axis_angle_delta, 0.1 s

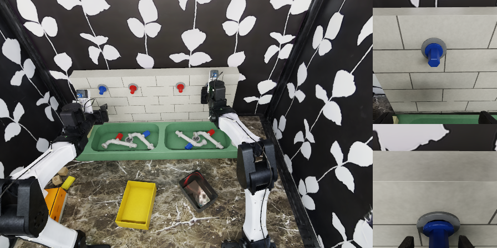R 609 -193 295, 97 2 -23, 2 -100 0, 45. L 494 299 294, 97 2 -23, 2 -100 0, 81. Camera -143 -71 889, 67 -1 -74, -1 -100 0

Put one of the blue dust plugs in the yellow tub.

right position: 0.0 0.0 0.0; rotation: 0.24 0.06 0.97 0.1; gripper: 4.4
left position: 0.0 0.0 0.0; rotation: 0.86 -0.40 0.32 0.1; gripper: 8.0
